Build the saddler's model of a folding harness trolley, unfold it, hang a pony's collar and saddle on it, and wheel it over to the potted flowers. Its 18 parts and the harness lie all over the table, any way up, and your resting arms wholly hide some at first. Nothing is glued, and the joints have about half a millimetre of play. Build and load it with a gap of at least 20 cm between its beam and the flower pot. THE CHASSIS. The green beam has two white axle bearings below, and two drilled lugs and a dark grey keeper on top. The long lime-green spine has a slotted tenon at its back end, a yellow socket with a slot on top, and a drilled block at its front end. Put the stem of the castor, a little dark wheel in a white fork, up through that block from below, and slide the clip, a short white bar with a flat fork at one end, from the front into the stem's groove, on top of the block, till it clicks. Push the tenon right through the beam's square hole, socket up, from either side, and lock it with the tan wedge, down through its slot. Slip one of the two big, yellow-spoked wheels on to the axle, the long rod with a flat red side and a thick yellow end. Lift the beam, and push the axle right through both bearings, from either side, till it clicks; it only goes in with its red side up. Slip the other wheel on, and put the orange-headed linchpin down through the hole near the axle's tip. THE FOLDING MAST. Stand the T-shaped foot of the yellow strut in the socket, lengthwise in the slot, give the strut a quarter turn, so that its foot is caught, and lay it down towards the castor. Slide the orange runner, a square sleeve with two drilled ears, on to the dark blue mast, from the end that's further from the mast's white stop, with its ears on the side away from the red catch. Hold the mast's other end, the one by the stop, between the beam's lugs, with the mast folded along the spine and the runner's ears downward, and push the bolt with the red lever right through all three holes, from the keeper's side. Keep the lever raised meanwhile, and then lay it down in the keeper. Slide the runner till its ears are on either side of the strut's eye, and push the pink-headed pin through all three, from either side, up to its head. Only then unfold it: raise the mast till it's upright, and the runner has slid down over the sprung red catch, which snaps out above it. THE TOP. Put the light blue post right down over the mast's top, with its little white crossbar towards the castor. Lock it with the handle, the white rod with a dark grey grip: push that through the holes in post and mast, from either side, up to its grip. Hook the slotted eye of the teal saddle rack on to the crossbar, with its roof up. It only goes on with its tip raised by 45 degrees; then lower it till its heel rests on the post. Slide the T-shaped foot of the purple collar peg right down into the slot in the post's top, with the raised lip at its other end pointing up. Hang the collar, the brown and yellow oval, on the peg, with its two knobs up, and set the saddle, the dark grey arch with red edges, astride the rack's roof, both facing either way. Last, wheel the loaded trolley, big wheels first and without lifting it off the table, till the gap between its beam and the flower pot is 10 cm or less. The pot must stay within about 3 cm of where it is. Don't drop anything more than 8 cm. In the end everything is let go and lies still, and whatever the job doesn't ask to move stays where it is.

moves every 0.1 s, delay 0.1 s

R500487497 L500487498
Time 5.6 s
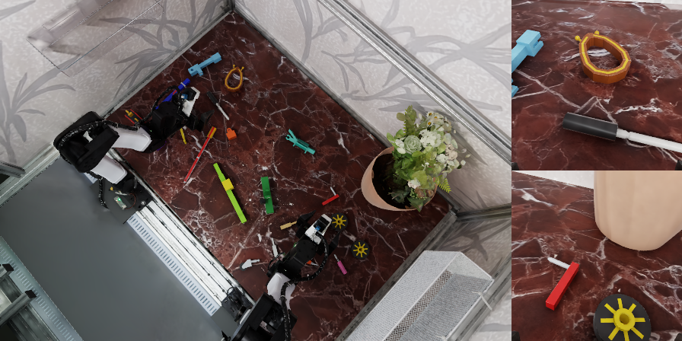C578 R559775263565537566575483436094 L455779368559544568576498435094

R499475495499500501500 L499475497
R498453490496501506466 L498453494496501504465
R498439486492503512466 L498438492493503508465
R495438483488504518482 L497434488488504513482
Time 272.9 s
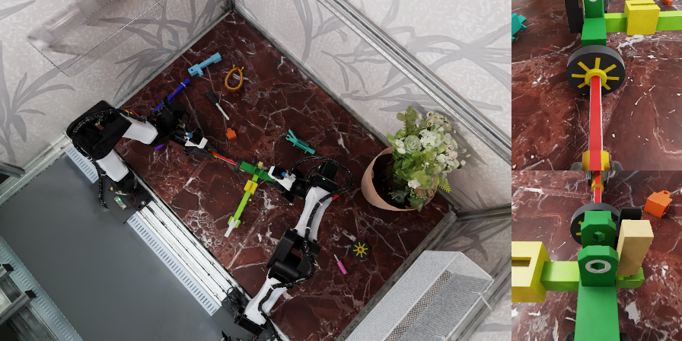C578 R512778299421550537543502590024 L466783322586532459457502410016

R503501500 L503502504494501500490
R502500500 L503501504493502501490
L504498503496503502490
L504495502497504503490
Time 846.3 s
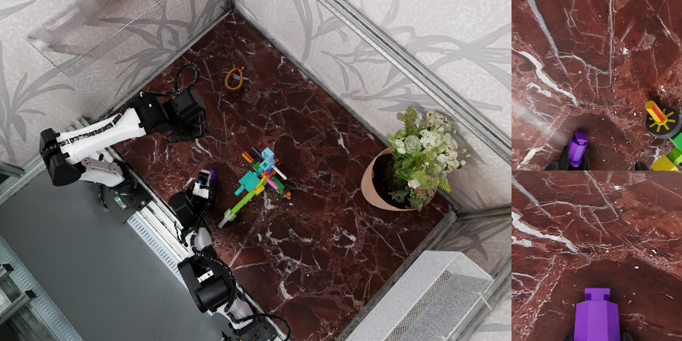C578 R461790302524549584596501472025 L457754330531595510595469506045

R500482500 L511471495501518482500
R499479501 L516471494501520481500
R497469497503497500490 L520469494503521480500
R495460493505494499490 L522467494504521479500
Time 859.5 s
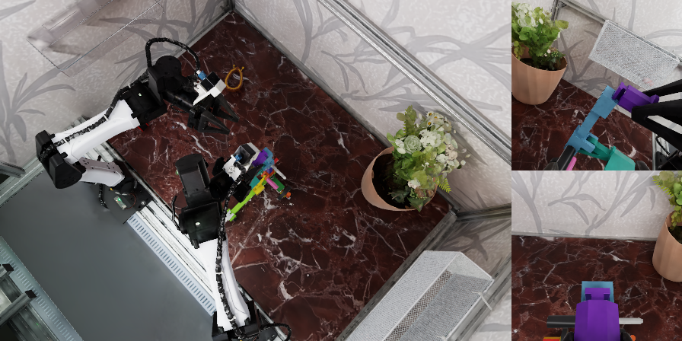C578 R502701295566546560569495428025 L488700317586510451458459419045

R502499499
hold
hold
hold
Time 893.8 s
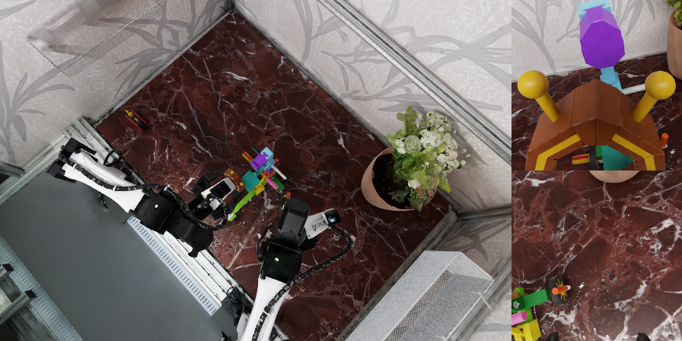C578 R536731261544583534540516410046 L488717286570532564563516424067

L514468497493493478490
L511472501494494482490
L510475504495495484490
L509475506496495486490
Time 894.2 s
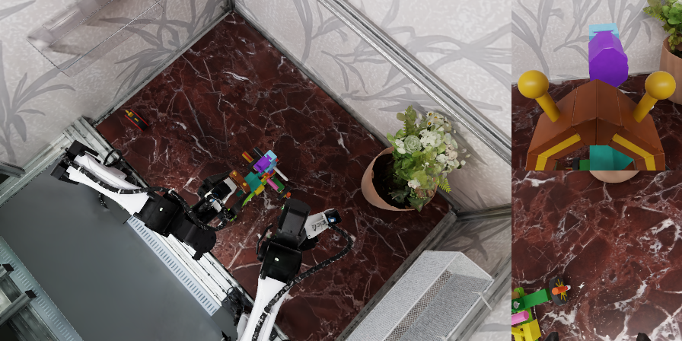C578 R536731261544583534540516410046 L491714285571526565566505425067

L509477507497496488490
L508481509498496491490
L508483510499496493490
L508485509499497494490
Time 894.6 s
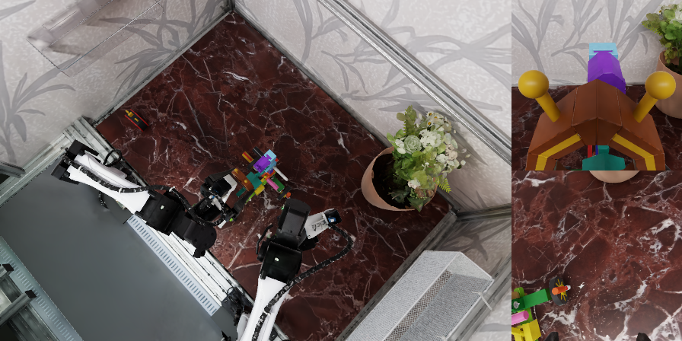C578 R536731261544583534540516410046 L493712286572523566567499426067

L508486507499498494490
L507485504498498494490
L506487502498499494490
L505487501498499495490
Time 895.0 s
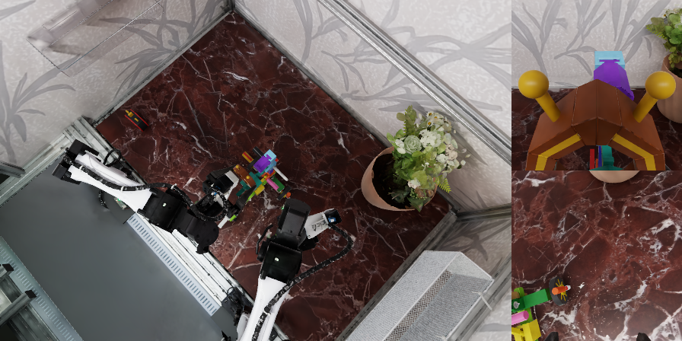C578 R536731261544583534540516410046 L494711288571522567569499427067

L504487501498499495490
L504487501498499495490
L504487501498499495490
L504486501498499495490
L503487501498499495490
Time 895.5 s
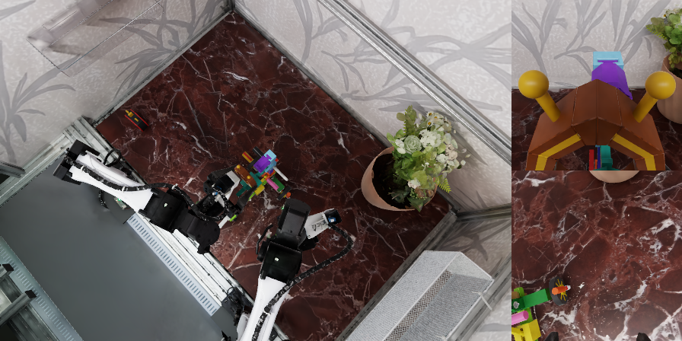C578 R536731261544583534540516410046 L495711288571522567569498427067

L501491500499500496490
L500497500
hold
L498501501
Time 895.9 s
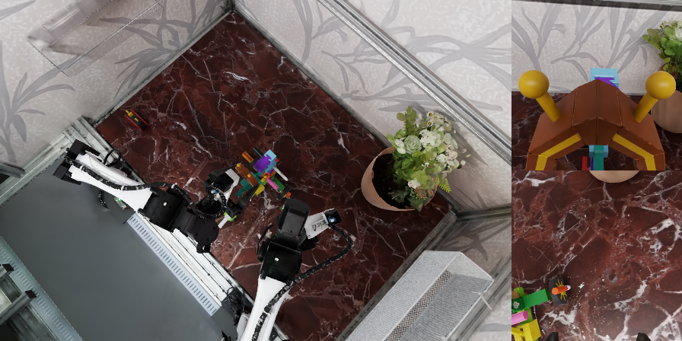C578 R536731261544583534540516410046 L496708288572520567569494428067

L498502501
L498502501
L498502501
L498501501
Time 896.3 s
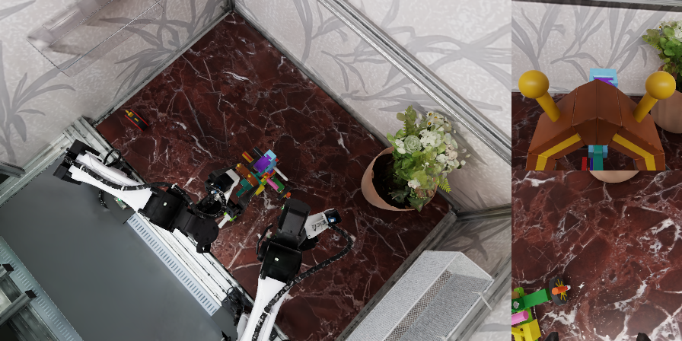C578 R536731261544583534540516410046 L496708288572520567569494427067

L498500501
L498499501
L498498501
L498497501
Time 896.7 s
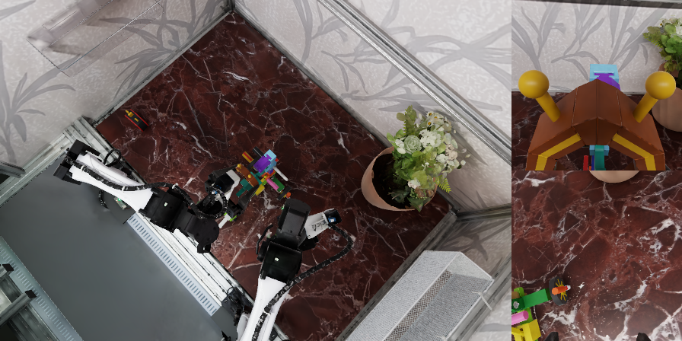C578 R536731261544583534540516410046 L496709288572520567569495427067

L498497501
L499497501
hold
hold
hold
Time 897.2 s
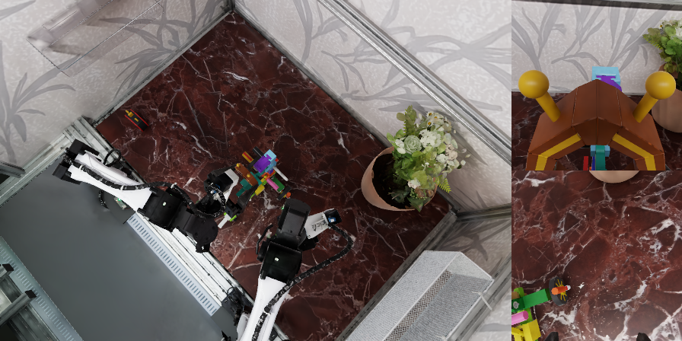C578 R536731261544583534540516410046 L496708288572520567569495427067

L507499502501499501490
L514498504502498502490
L518498507502498502490
L521500507501499503490
L520505506501500503490
L520504505
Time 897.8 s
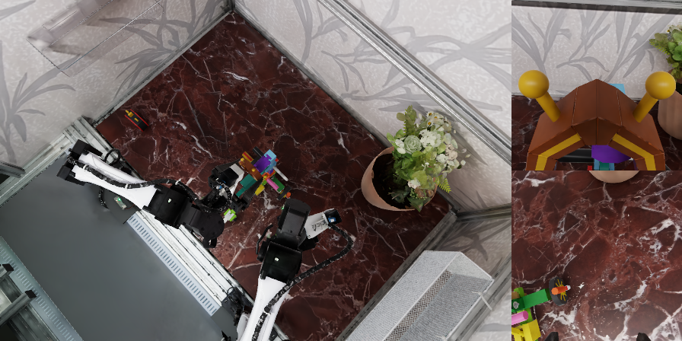C578 R536731261544583534540516410046 L499707292569519570571496430067

L520505505500503502490
L521504505499503501490
L520507502499503501490
L518510498499503500490
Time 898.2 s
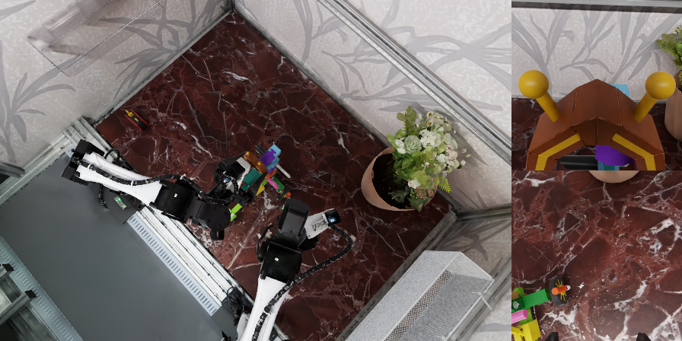C578 R536731261544583534540516410046 L501707296568519571572498431067

L515514495499504501490
L513516494499504501490
L511518495499503502490
L511519495499503502490
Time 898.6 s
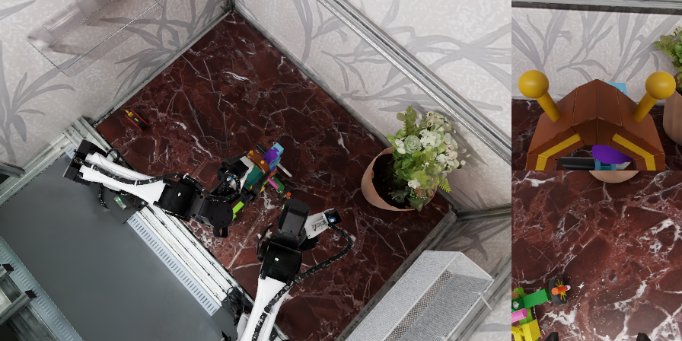C578 R536731261544583534540516410046 L503708296569519570572497431067

L511519496499503501490
L510519496499503502490
L510518496500503502490
L509515495
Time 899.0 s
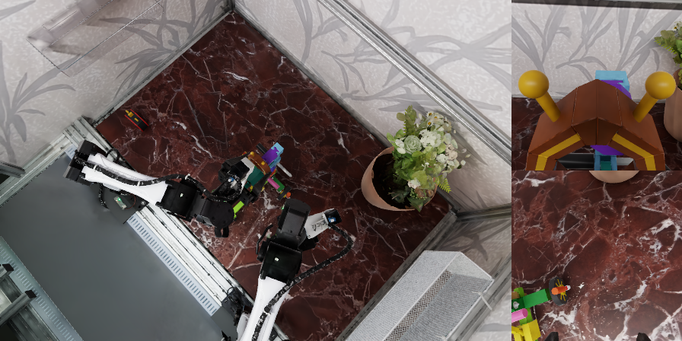C578 R536731261544583534540516410046 L504711296569519570572497430067

L509514495
L509512495499502502490
L509509495
L508510496
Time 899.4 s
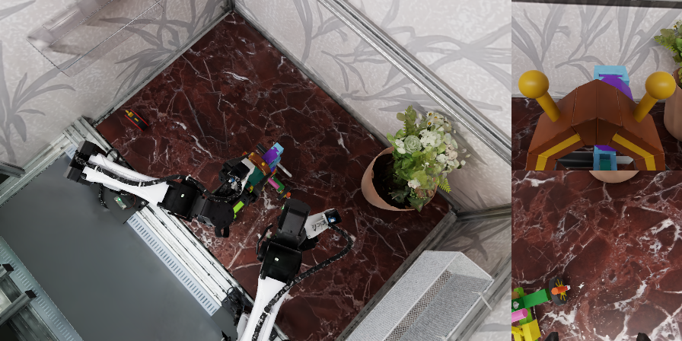C578 R536731261544583534540516410046 L504712296569519570572497430067

L508509496
L508509495
L508508496
L506504497
L503503498
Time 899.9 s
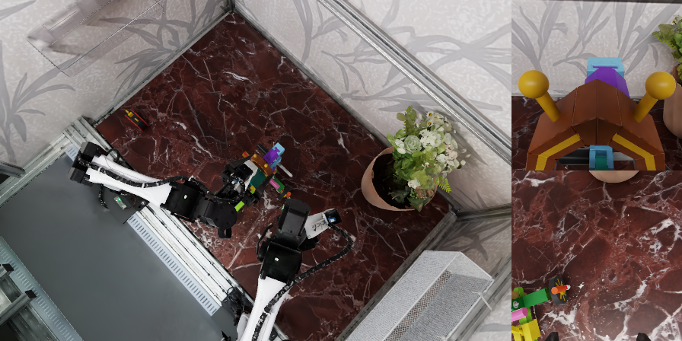C578 R536731261544583534540516410046 L505713295569520569571498430067

L501503499
L501503500
L500503500
L500503500
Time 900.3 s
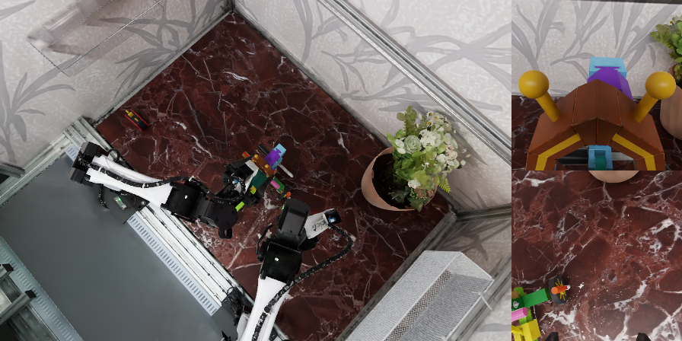C578 R536731261544583534540516410046 L506713295570520569570497429067

L500503500
L500503500
L500503500
L500503500
L500502500
L500502500
L500502500
L500502500
L500502500501500501520
L500502500501500501520
L500502500500500501519
L499498501
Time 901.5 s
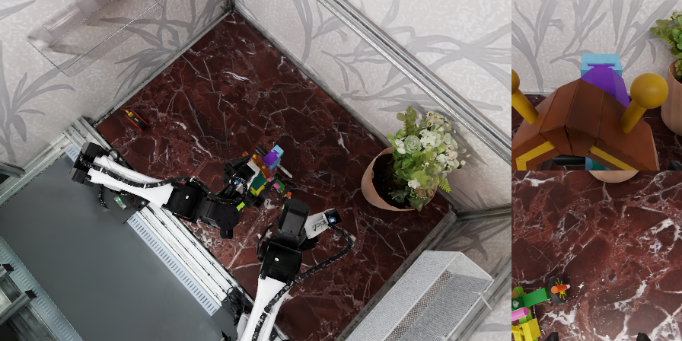C578 R536731261544583534540516410046 L506715295570522568570499429086

L498493501499500497500
L498492501499500496500
L498492501499500496500
L498492501499500496500
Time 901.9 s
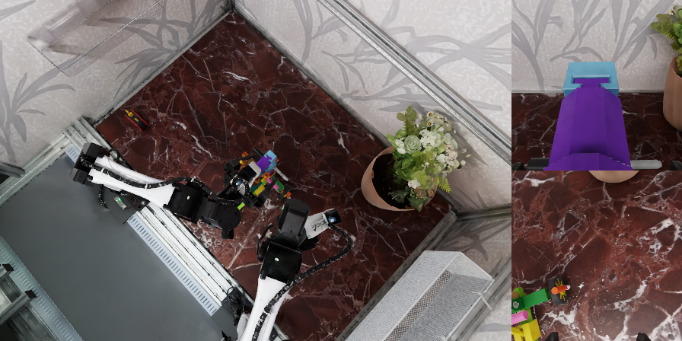C578 R536731261544583534540516410046 L506716295570522568570500429086

L498493501499500497500
L494492497
L491492493
L492494492
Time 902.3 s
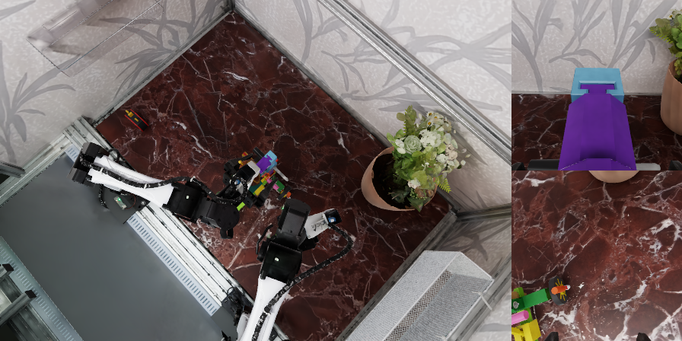C578 R536731261544583534540516410046 L506715295570521568570498429087

L491497492
L491499492
L490499493
L489497493
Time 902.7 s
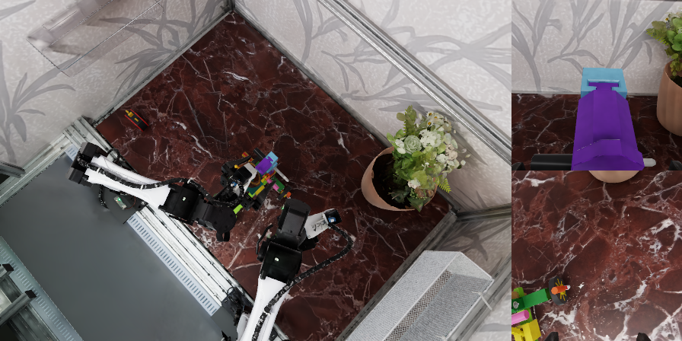C578 R536731261544583534540516410046 L505714293571521567569497428087

L488496494
L488496494
L490496496
L492497498
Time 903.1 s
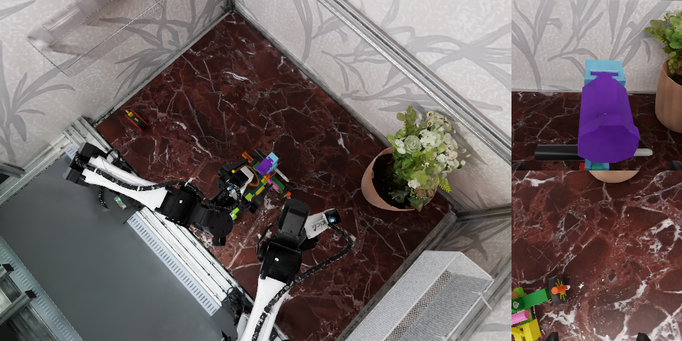C578 R536731261544583534540516410046 L503714291571521567569497428087

L494497499
L495497499
L495497499
L496497499
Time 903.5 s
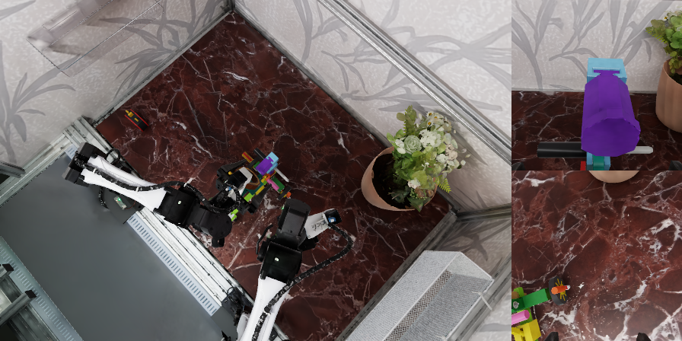C578 R536731261544583534540516410046 L502714290571521568570497428087

L496497499
L498496500
L499496500
L500496500
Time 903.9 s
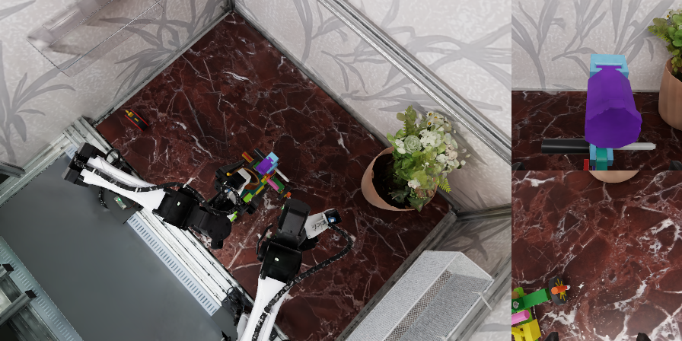C578 R536731261544583534540516410046 L501714290570521568570499429087

L500497500
hold
hold
hold
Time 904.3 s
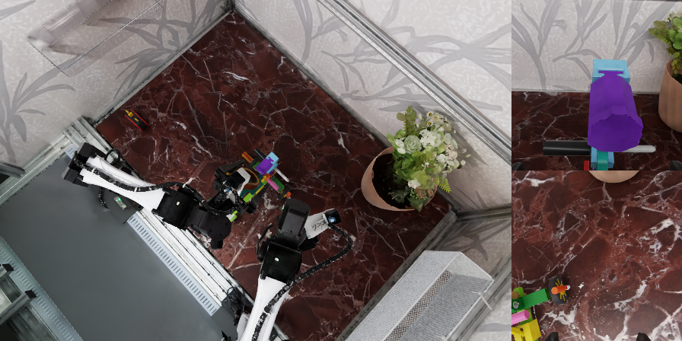C578 R536731261544583534540516410046 L501713290570521569571498429087

hold
L501500500500500500494
L501500500500500500494
hold
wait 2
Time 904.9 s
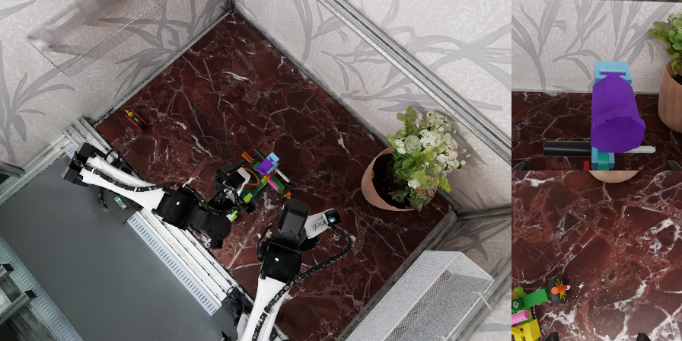C578 R536731261544583534540516410046 L501713290570521569571498429082

hold
L500501500500500500493
L500501500500500500493
hold
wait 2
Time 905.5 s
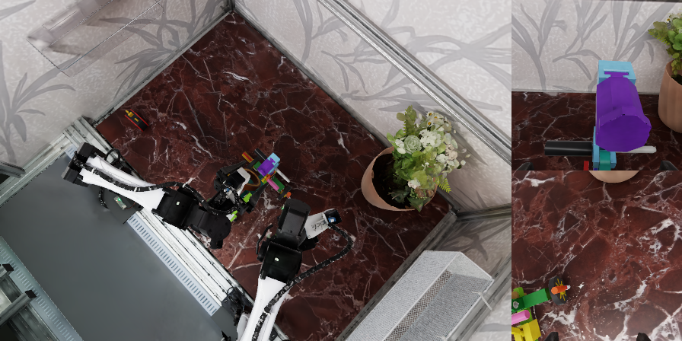C578 R536731261544583534540516410046 L501713290570521569571498429075

hold
L500501500500500500494
L500501500500500500494
hold
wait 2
